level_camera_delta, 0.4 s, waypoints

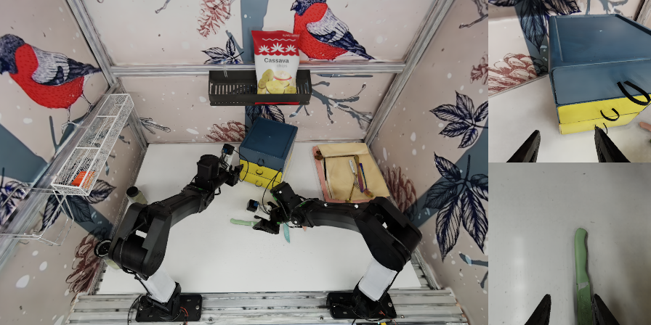R 43 823 393, -67 73 12, 18 0 98, 42. L -38 697 574, 49 36 80, 85 0 -52, 52. Camera 884, 0 77 64, 100 0 0

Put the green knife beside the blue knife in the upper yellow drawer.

R491500512500499500501 L491487497507494496501
